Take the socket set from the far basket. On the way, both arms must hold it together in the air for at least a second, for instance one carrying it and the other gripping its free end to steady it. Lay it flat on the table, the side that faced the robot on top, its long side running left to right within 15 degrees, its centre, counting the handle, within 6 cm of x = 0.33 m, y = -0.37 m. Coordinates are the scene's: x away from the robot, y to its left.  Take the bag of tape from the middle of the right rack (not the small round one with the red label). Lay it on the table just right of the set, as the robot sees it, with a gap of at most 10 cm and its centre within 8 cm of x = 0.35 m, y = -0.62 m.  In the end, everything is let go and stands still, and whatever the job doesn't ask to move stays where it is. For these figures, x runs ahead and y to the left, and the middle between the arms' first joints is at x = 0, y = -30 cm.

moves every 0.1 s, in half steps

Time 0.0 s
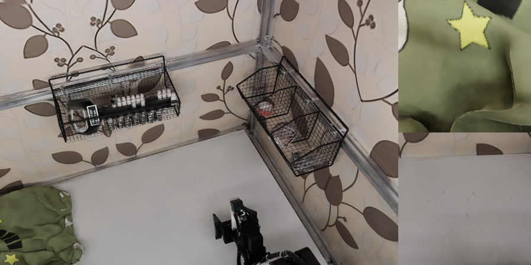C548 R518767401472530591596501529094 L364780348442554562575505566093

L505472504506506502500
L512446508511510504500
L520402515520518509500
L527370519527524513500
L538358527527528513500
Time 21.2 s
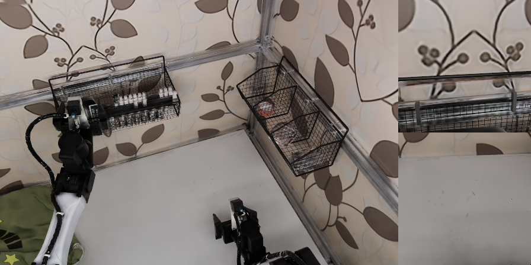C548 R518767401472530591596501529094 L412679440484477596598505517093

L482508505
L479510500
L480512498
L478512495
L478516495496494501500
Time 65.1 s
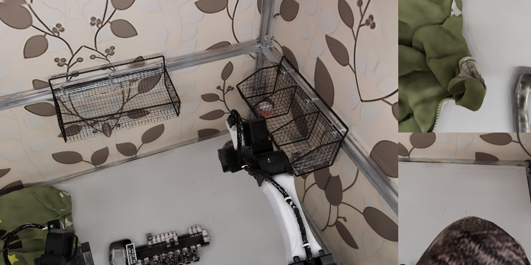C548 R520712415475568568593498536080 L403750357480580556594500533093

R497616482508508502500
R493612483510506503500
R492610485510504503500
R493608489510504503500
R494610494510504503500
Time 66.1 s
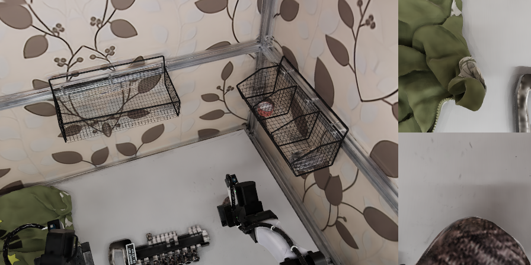C548 R521769404478574563594498534080 L403750357480580556594500533093

R495604509508502502500
R494576511511502504500
R493554515513502504500
R493534516513502504500
R496530513511502504500
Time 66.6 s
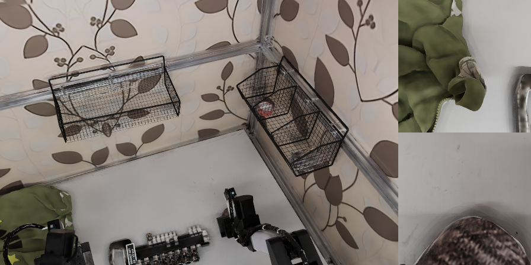C548 R521784405478573564594498534080 L403750357480580556594500533093

R496528507508502502500
R497528501
R498520499
R499512496
R500510494
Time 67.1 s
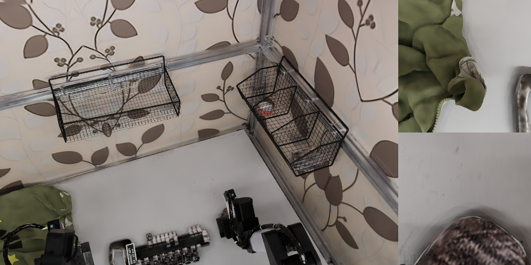C548 R520786406478571567594498534080 L403750357480580556594500533093

R501512492
R501514490
R501514490
R501514492
R499508496
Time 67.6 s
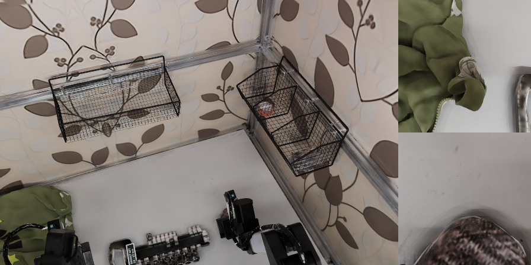C548 R520787406478571567594498534080 L403750357480580556594500533093

R500508494
R500508494
R501510492
R501508492
R500508494
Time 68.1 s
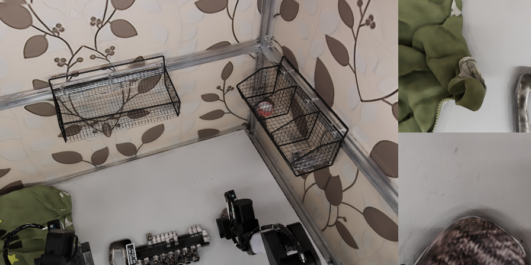C548 R520787406478570568594498533079 L403750357480580556594500533093

R500508494
R500508494
R500508494
R500508494
R502508494496498499515
R502508494496498499515
R502506494496498499509
R499494504
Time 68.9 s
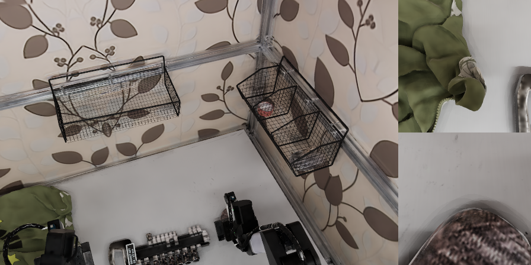C548 R521789405479572566594498533093 L403750357480580556594500533093

R499492504
R499492504
R499482502
R500472500
R501456498
R501440503506502502500
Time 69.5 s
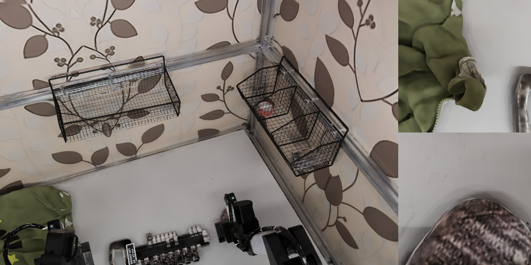C548 R521788402478574563594498534093 L403750357480580556594500533093

R504422501511502504500
R505410497515502505500
R509400484518502508500
R513394473522502509500
R516396463522502509500
